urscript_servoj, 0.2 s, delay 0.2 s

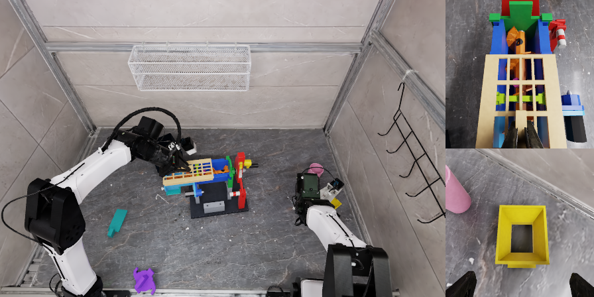R joints -4 76 36 -19 33 42, 287 -414 89, 39 -56 -73, -82 -57 0, 89. L joints -21 107 91 -48 38 51, 376 52 188, 11 -70 -71, -99 -16 0, 9. Camera -115 -77 873, 65 1 -76, 1 -100 0
servoj([-0.0659, 1.3177, 0.6212, -0.3331, 0.5679, 0.7374]) # right
rq_move(13) # right
servoj([-0.3680, 1.8635, 1.5845, -0.8426, 0.6595, 0.8931]) # left
rq_move(231) # left

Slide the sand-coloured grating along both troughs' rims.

rq_move(11) # right
servoj([-0.3720, 1.8726, 1.5891, -0.8442, 0.6617, 0.8938]) # left
rq_move(179) # left
